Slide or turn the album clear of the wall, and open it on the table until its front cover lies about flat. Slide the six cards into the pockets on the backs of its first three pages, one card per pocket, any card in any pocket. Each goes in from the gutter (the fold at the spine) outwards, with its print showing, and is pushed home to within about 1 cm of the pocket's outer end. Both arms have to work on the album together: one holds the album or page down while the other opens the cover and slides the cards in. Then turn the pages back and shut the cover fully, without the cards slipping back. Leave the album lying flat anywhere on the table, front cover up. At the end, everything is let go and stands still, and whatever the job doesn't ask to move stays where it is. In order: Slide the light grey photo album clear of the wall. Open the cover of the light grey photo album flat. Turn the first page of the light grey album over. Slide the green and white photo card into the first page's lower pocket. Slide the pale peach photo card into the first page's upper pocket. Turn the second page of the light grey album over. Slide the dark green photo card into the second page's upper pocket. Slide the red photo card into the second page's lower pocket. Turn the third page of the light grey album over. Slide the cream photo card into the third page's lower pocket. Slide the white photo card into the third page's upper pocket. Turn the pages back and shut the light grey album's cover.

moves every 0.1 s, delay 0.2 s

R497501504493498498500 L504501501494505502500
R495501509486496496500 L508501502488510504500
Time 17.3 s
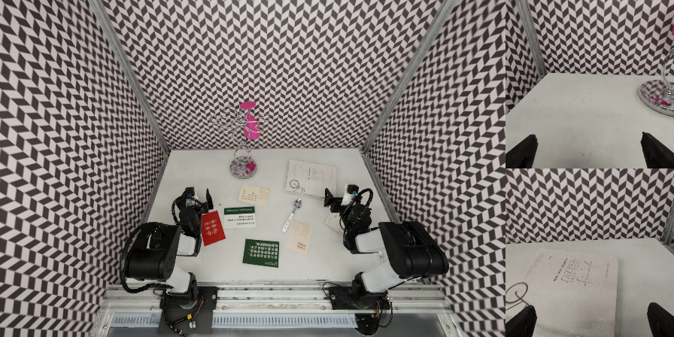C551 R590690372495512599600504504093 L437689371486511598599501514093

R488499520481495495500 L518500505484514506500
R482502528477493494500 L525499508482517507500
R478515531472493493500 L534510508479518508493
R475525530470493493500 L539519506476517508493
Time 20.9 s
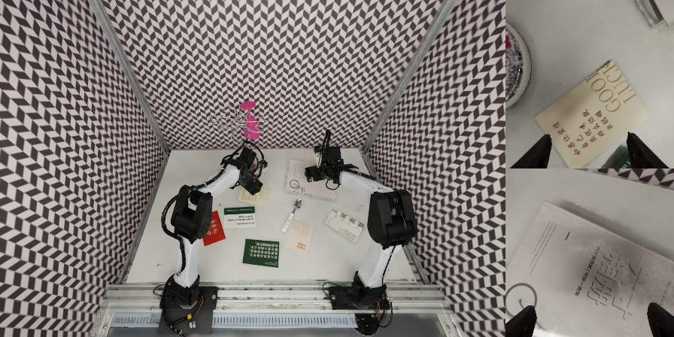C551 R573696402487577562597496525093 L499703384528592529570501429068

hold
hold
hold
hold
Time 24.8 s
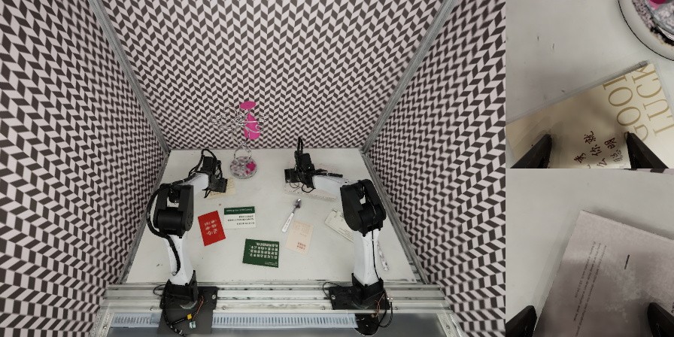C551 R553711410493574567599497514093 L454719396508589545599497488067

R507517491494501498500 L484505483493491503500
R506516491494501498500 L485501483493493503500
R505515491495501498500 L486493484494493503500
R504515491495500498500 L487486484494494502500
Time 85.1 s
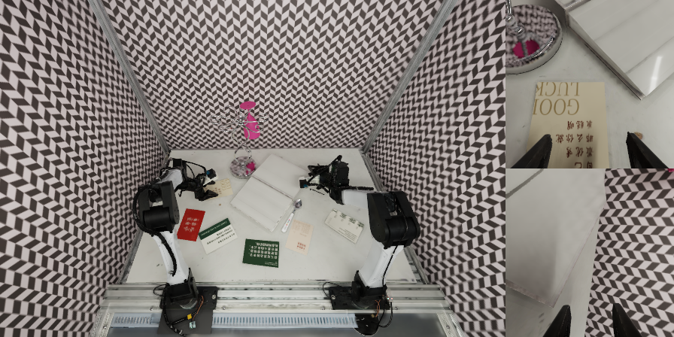C551 R566696403458543580484410540031 L454708384572565525530503405067

R505521492509486502500 L503478505505502495500
R498524493509485502500 L502481504505501495500
R498529491508485502500 L501486502503501496500
R501528491507487501500 L500491500
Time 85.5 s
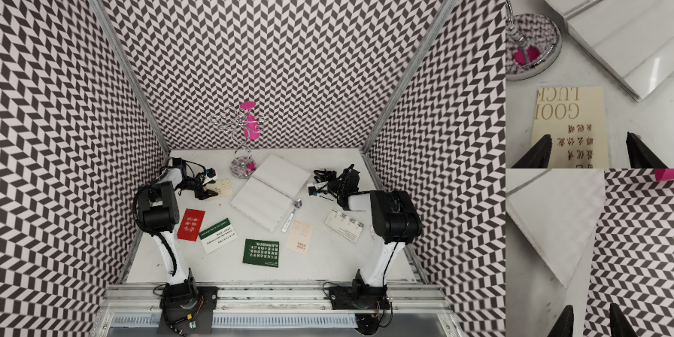C551 R572700400449535579484406531029 L455706384574563524528504404067

R500520493507489501500 L498493501
R497512495506490500500 L498495501
R492508499504493500500 L498496501
R490507502502495500500 L499497501
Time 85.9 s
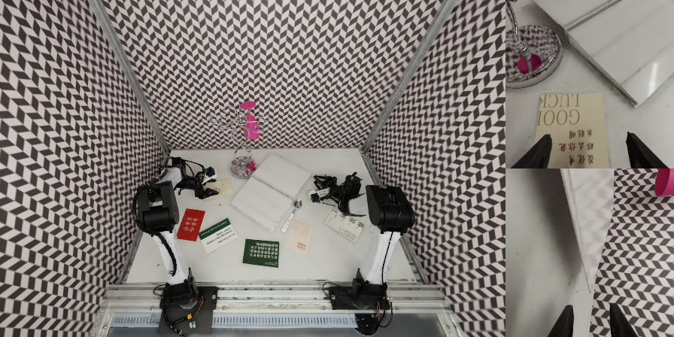C551 R573707398441529575483404524029 L456704384576560524527504404067

R489508505500496500500 L499497501
R490508506500497500500 L499497501
R489508507499497500500 L499497501
R488509507499497500500 L499498501
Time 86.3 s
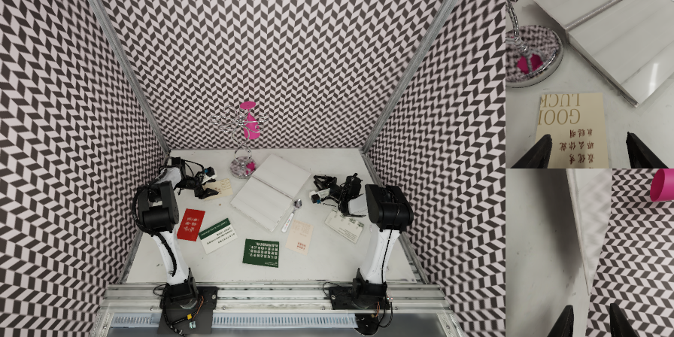C551 R573707399439527575483404521029 L455704384576560524527504404067

R489510507
R492511505
R494512503497499500500
R495512502497499500500
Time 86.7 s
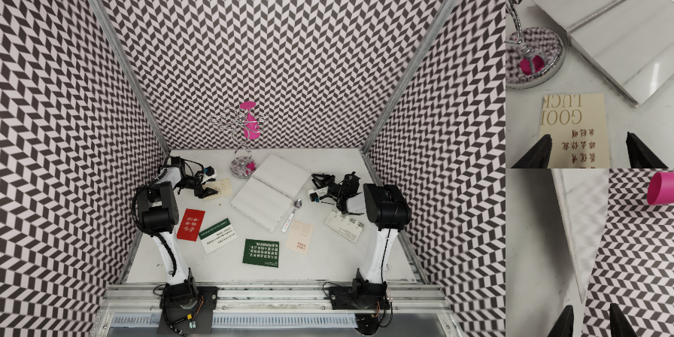C551 R571706401438525574483403519029 L455703385576560525527505404067

R495512502497499500500
R495512502497499500500
R495512502497499500500
R496511501497499500500
R498508500
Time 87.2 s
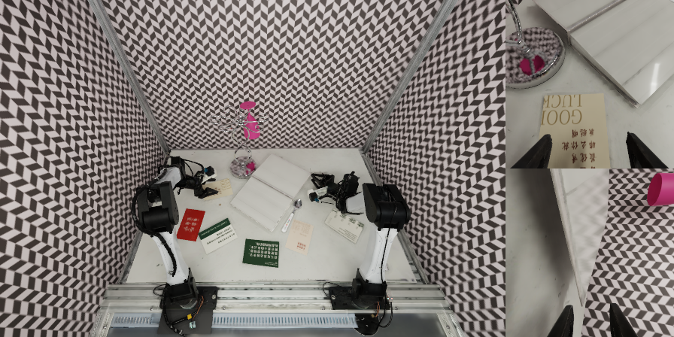C551 R570707401437526574482403519029 L455703385576560525527505404067

R500504500
hold
hold
hold
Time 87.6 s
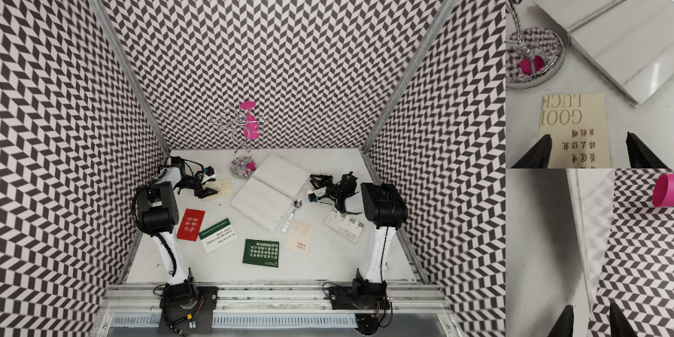C551 R570709401437527573482404521029 L455703385576560525527505404067

R498500503
R495500506
R492500509
R491501509
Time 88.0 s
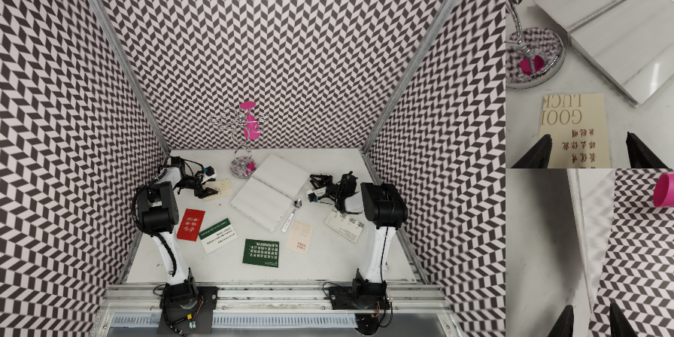C551 R569709402437527573482404521029 L455703385576560525527505404067

R492501509
R493502509
R497501507
R499501503
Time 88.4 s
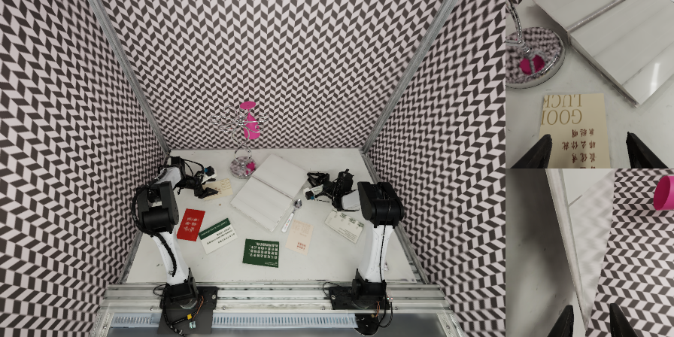C551 R566709405436527572482404520029 L455703385576560525527505404067

R501501501499502501471
R501501500499502501471
R501500500499501501490
R501500500499501501492
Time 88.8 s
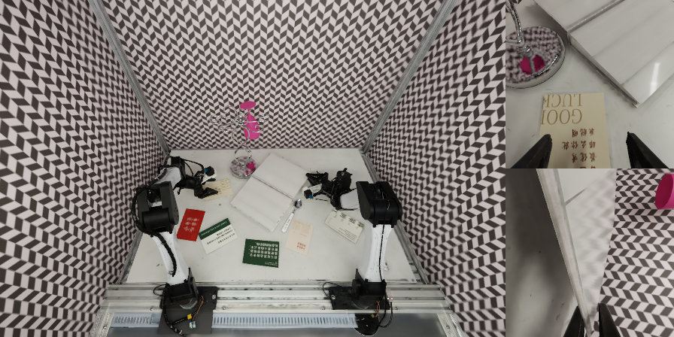C551 R565709406437527573482404520010 L455703385576560525528505404067

R500500500499501501492
R501500500499501501492
R497500496
R492500493
R489500490
R486499488
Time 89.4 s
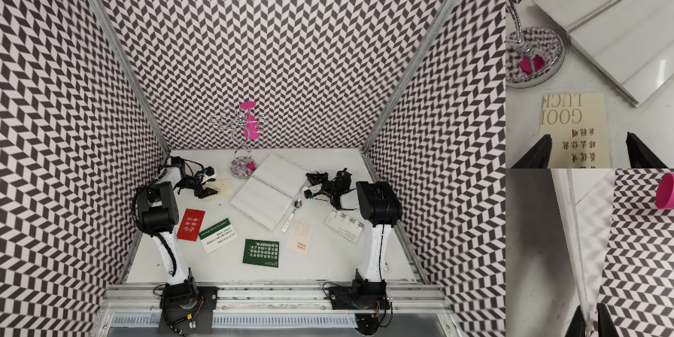C551 R565709406437527573482404520009 L455703385576560525528505404067

R486498487500501500492
R485497485
R484496485
R485495487
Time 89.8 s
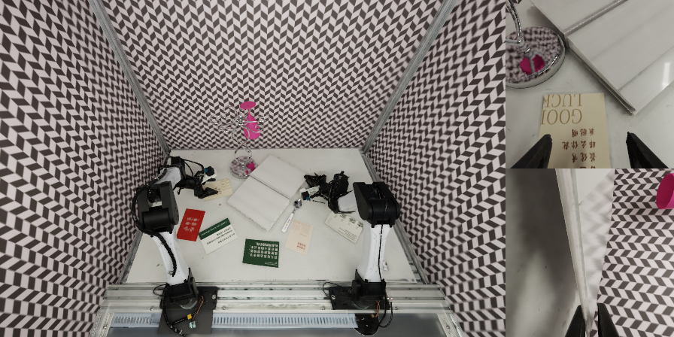C551 R563710404439527575484404522009 L455703385576560525528505404067

R487496488
R488496488
R488497487
R487497487
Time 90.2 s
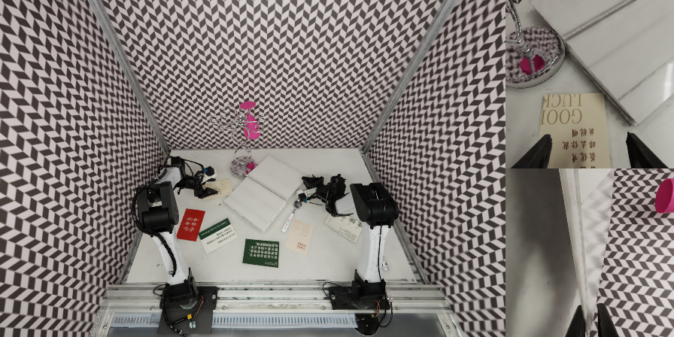C551 R560710402440527576484404521009 L455703385576560525528505404067

R487497487499497499492
R489497489499497499492
R492497491499497498492
R493498492499496498492
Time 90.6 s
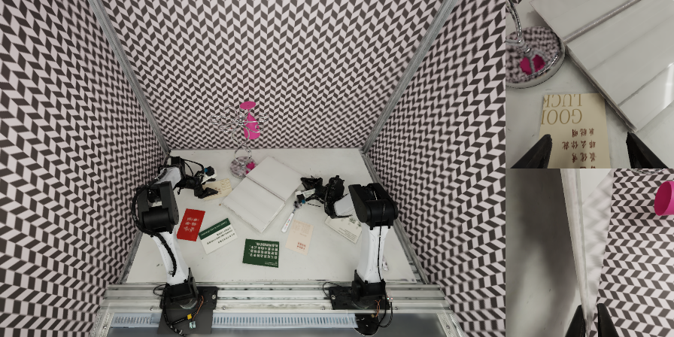C551 R558710400441526576484404521009 L455703385576560525528505404067

R494498492499496499492
R494498492499496499492
R494498492499496499492
R495499494499497499492
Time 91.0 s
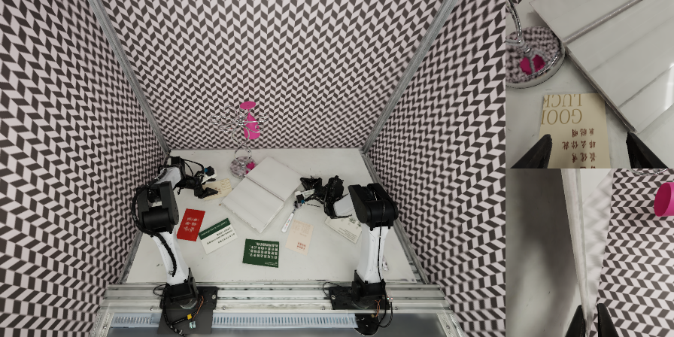C551 R558709400441527576484404521009 L455703385576560525528505404067

R496501495499497499492
R497502496
R497503497
R497503497
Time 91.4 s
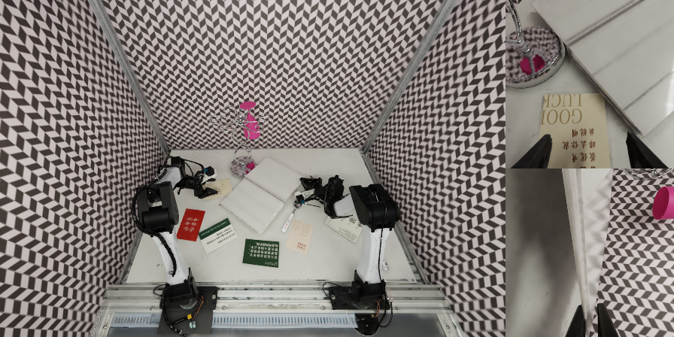C551 R557708399441527576483404521009 L455703385576560525528505404067

R498503497
R498503498
R499503499
R500503499
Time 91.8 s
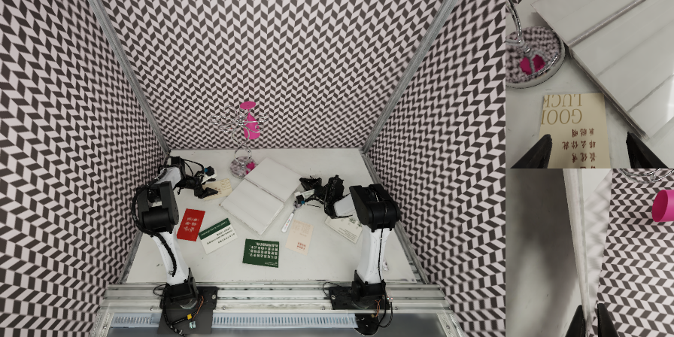C551 R556708398440527575482404521009 L455703385576560525528505404067

R500503499
R500503500
R500502500
R500502500
R500502500
hold
R500502499500499500492
R499503499500498500492
R499504498500496500492
R499506498500496500492
R500505499500497500492
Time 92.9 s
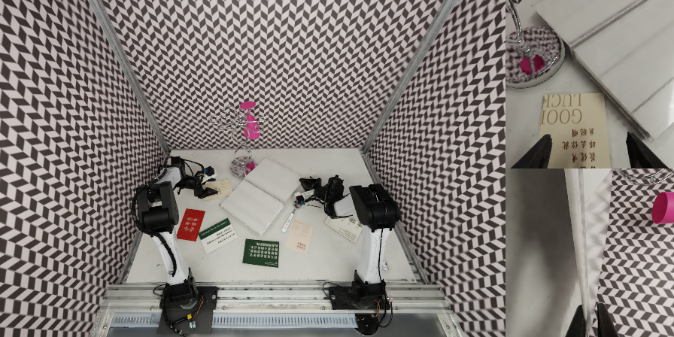C551 R556708398439528574482404521009 L455703385576560525528505404067

R502505501
R503505502
R504505503
R504505503
